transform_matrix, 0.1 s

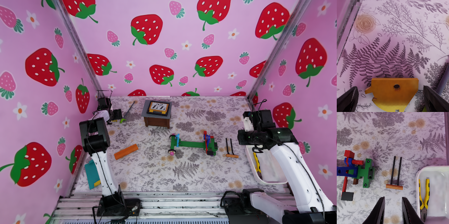R 260 -297 219, 50 -1 -87, -1 -100 0, 27. L 550 451 28, 56 13 -82, 24 -97 1, 93. Camera -122 61 885, 64 0 -77, -1 -100 -1
right matrix: 0.867 -0.006 0.499 0.260 -0.003 -1.000 -0.007 -0.297 0.499 0.004 -0.867 0.219; gripper: 0.027
left matrix: 0.796 0.236 0.557 0.550 0.199 -0.972 0.127 0.451 0.571 0.010 -0.821 0.028; gripper: 0.093

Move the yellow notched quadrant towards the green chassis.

right matrix: 0.867 -0.007 0.499 0.260 -0.004 -1.000 -0.007 -0.297 0.499 0.004 -0.867 0.219; gripper: 0.028
left matrix: 0.793 0.232 0.564 0.554 0.196 -0.973 0.125 0.449 0.577 0.012 -0.816 0.022
